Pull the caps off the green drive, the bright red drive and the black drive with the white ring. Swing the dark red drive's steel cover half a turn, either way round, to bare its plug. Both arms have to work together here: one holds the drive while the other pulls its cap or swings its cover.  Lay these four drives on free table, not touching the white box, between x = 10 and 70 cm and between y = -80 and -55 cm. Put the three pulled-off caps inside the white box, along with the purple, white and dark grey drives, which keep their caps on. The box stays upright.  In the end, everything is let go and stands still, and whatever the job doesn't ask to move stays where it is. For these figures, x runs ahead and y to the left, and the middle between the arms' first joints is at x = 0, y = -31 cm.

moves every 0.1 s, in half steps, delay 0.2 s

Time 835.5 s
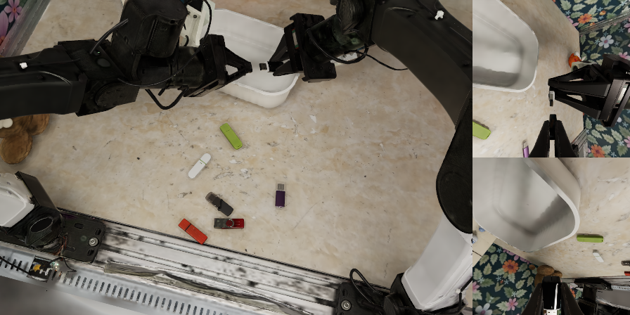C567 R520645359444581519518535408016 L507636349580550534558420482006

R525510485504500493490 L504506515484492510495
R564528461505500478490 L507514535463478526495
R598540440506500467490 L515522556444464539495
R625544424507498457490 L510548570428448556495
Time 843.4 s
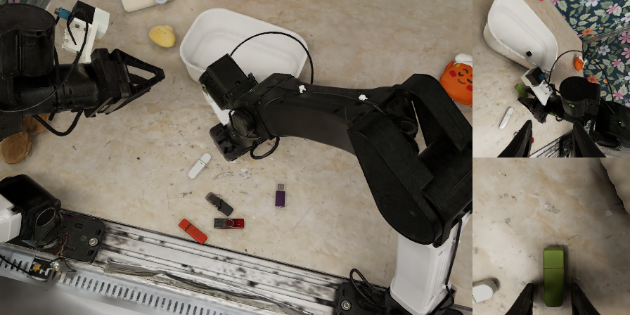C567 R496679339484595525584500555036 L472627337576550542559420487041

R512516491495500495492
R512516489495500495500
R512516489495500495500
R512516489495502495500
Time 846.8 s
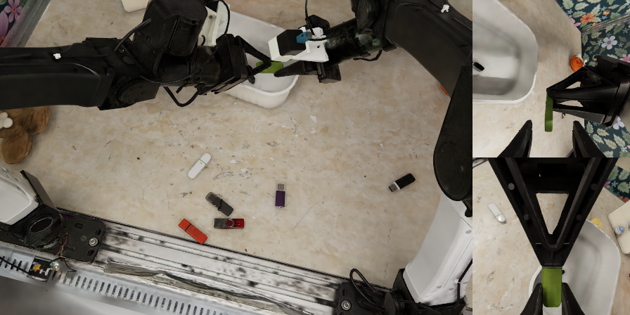C567 R516644354421561508482465592017 L512640352579550534558420483041

hold
hold
hold
hold
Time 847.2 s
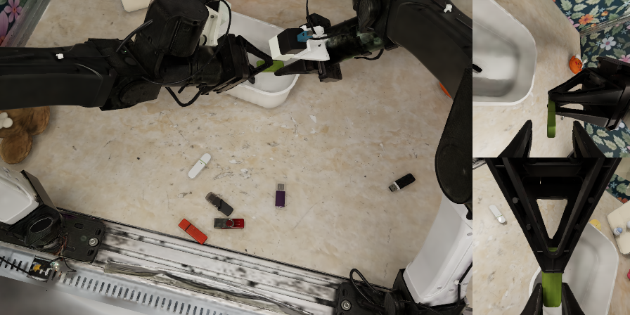C567 R516643354421561508482465592017 L513640352580549535557420482041

L499504498
L499504498
L499504498
L498504501
L500506500500500500485
L502510499500500500485
L502508499500500500465
L501508498501500502473
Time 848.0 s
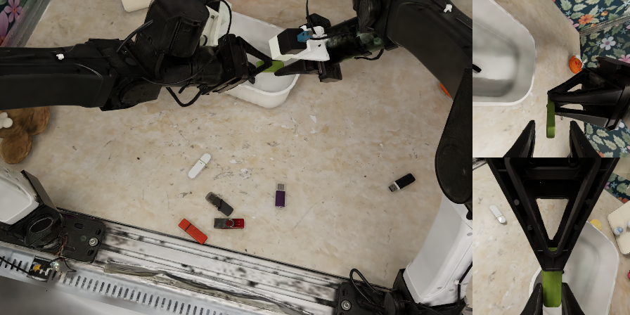C567 R516643354421561508482465592017 L513640352580549535557420482031

L499506498501500502491
L499502496500502500495
L499502496500502500495
L499504496500502500495
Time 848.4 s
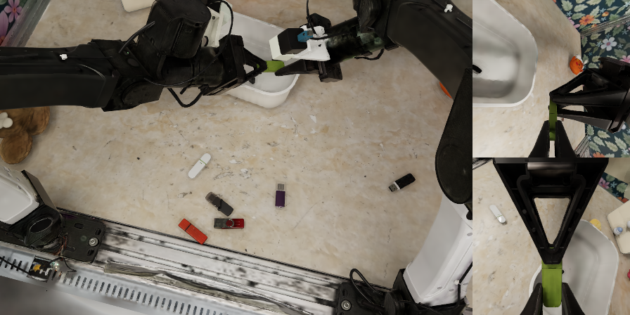C567 R516643354421561508482465592018 L513641353579550535558420482006

L499502496
L499504496
L495500495
L490496492
L476488488
L462482481
L455476479
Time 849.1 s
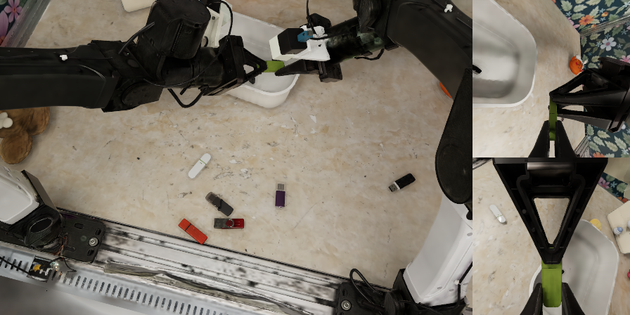C567 R516643354421561508482465592018 L513641353580549535557420482006

R508504506 L455474477
R516510512503506495490 L466482482
R522516515502508493490 L474490488
R527520518502508491490 L479494491
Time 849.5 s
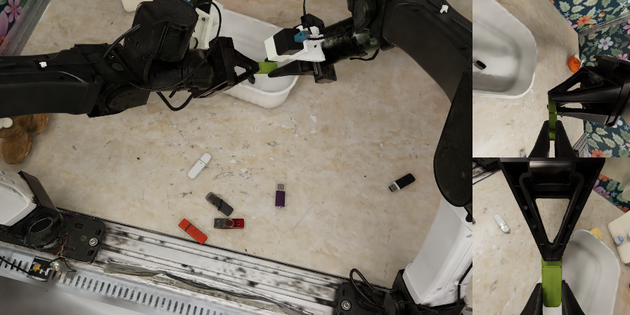C567 R513640351419558505480465591018 L510638350580548536557420481006

R528524520501510489490 L480496493
R528524520501510489490 L480498493
R528522520500508492490 L480498493
R517516510499506496490 L486498493
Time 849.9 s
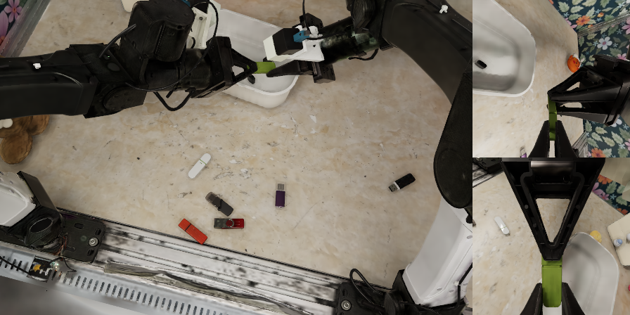C567 R512640351418557504479464591018 L509637350580548536557420481006

R487510491495496503490 L498504499
R473506482493492506490 L501508502
R475506482493492506490 L501504504
R484506486493496506490 L502502506
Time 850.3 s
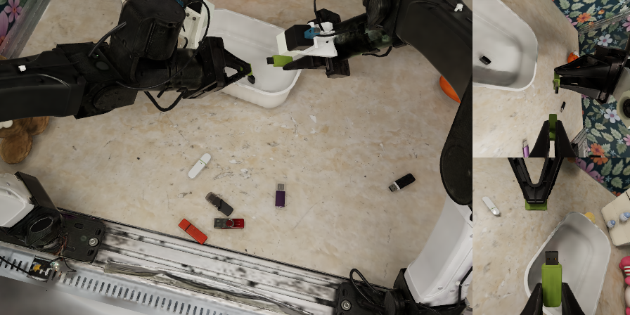C567 R519642356423562512484462591018 L506636348580549534557420481006

R491506490493498506490 L502502506
R496502493495498503490 L502502506
R498498499 L503502505
R498496499 L503500503
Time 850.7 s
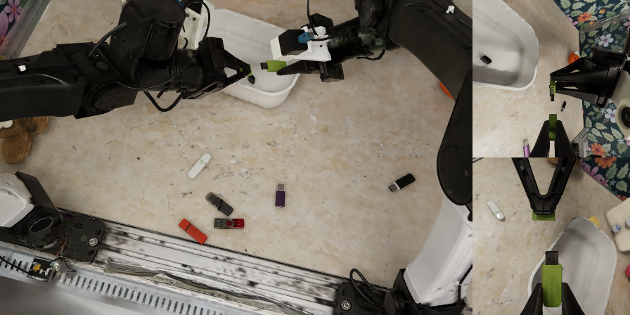C567 R517643354422562509482463591018 L506637348580550533557420481006

R498492501 L503496503
R501492502 L503494503
R501492504 L503494503
R501492504 L503494503
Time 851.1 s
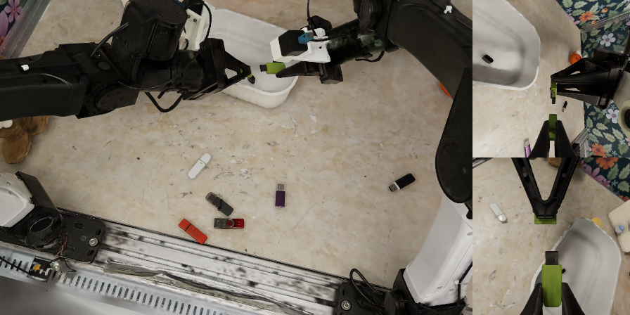C567 R517644354421561508482465592018 L506638348580551533558421482006

R499492504 L501496502
R501496504
hold
hold
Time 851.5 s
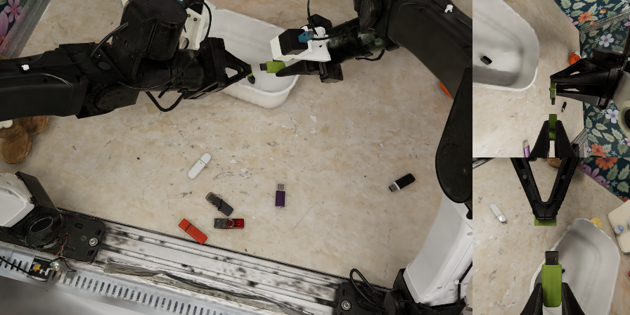C567 R517643354421561508482465592018 L507637348580550534557420481006

hold
R514504496497508497490 L503508512500500508495
R529510491494514493490 L508516523501500518495
R568526476484534486490 L518542553503502543495
R604540463476550477490 L524562576505506561495
R638546458472568470490 L524588593504512580495
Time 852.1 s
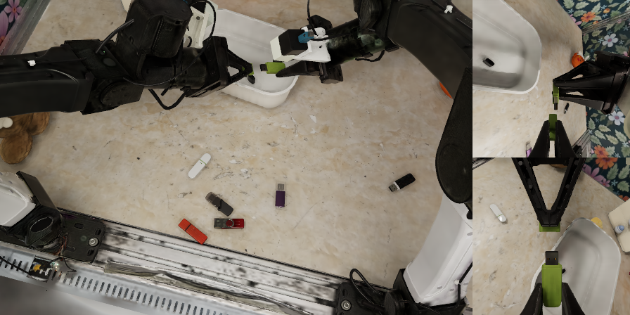C567 R517644353422562508483467593018 L508639351578553534561423481006

R651546459471576466490 L516612595499518593495
R654556456466580465490 L505630583495524594495
R655562454464582464490 L496640571491528593495
R655568452464584466490 L477638537488524575495
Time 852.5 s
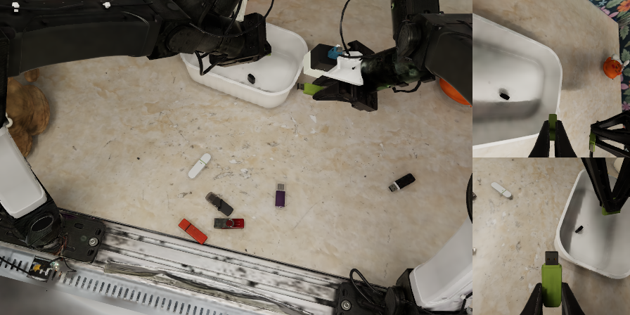C567 R536651346434573519510483598018 L517650369558574533581447475006

R656568447464584466490 L471628514488518559495
R654568448467584467490 L464596489489512538495
R654568448467584467490 L475564490493506522495
R634566453472574470490 L484530494497504511495
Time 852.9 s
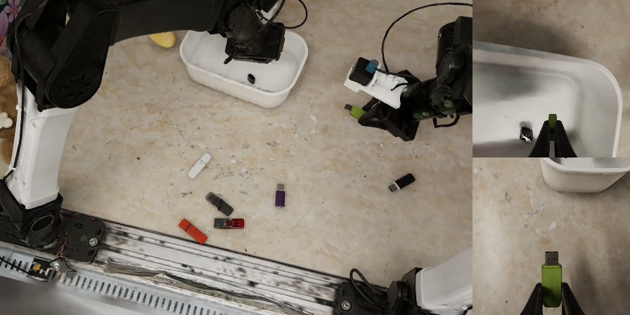C567 R558661340455585526546497589018 L518670378534590526591475467006

R615562458476564473490 L488516495498502509495
R577558472484542479490 L488516493496500507495
R549558481490528486490 L488516493496500507495
R526552487494516491490 L487516491496500507495
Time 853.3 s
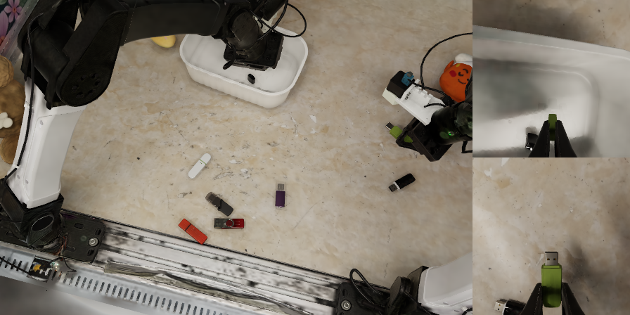C567 R575669335473592527572501570018 L516674377531592525591479465006

R518544489494510493490 L487516491496500507495
R516528492496508493490 L488516493496498507495
R514520492496508493490 L489516490496498507495
R514516490497508495490 L492512492495498505495
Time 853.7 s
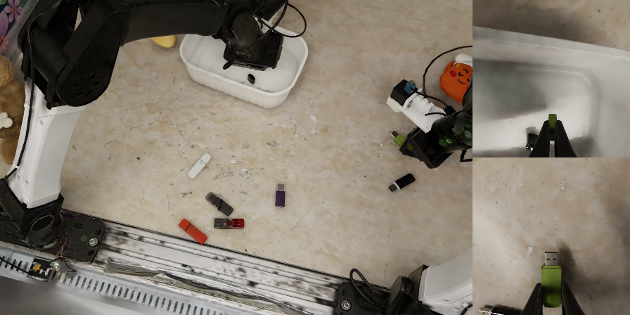C567 R579675335478594525577501563018 L516674378530592525591479465006

R511516487497506495490 L494506493
R511516485495506495490 L499500496
R511516485495506495490
R509512487495506497490
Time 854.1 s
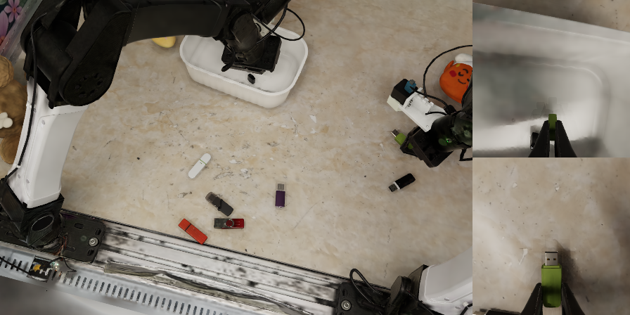C567 R580676335479594526578500563018 L515676377528593524592482466006

R506508492
R503504497
hold
hold
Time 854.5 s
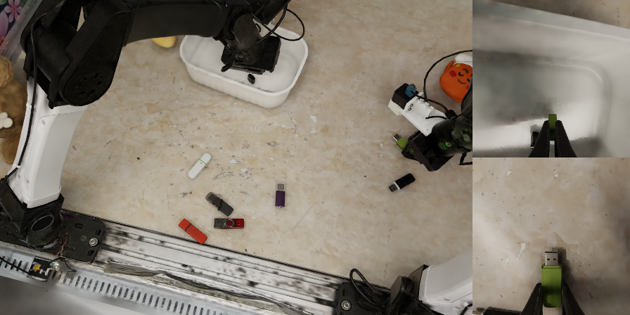C567 R581678334481595525579500561018 L515676377527593523592482466006

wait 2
R499498498500500500514 L502494499502502499519
R499494498500500500514 L502492499502502499519
R499482498500500500516 L501480502500502500528
R500470500 L501466502500500500515
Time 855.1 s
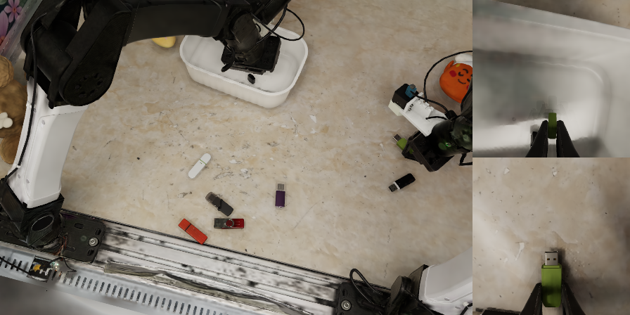C567 R581678334482595525579500561024 L515676377527593523592482466016

R500428500 L497426490502508501508
R502386506 L497388480503516503500
R505360511508500498500 L481372443507544511500
R501360504506500498500 L473360410510570516500
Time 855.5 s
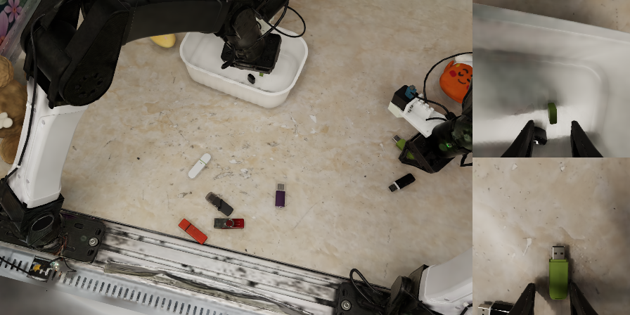C567 R581675332480596522580502561034 L514674376525594522592483466038

R495400489 L464388375510592522500
R489432482495498503500 L458430354507606527500
R489460482495498503500 L446484347505612534500
R493468489 L442510348503614536500
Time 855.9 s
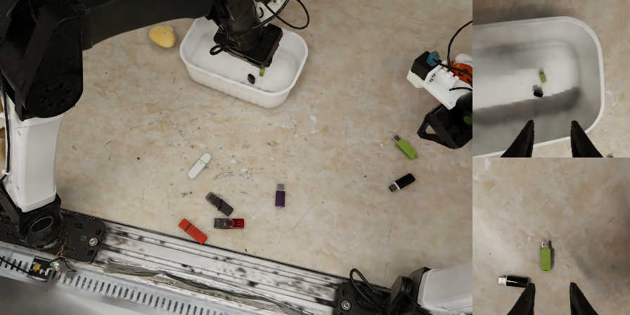C567 R582657335482595527580498560034 L511656365525595520579491440038

R497472497 L442516348504620532500
R499470504 L446510347505626528500
R502470506508498498500 L448510346504630524500
R502470508508498498500 L448514348504632522500
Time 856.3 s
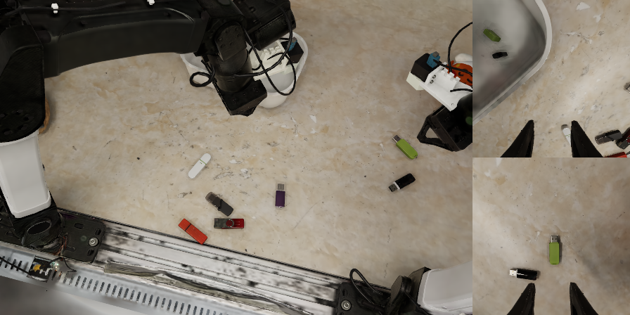C567 R581656333481596522580502560034 L503658345516598509543502410038

R500474508508498498500 L448526356501628520500
R500484506 L447534365501622520500
R499494502 L457542399500596515500
L469546429500572508500
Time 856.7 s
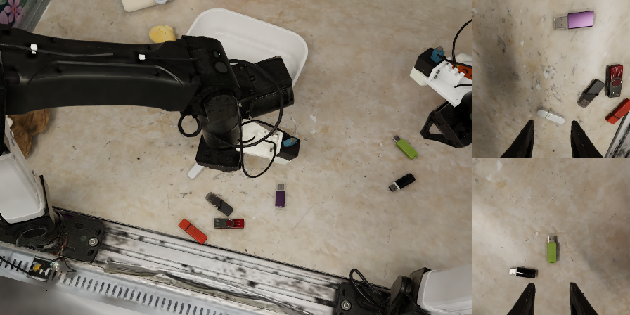C567 R582653333482595525580500560034 L495663318505600502472503404038

L487540466500542500500
L497534488499522496500
L503518497498512494500
L503512495499508496500
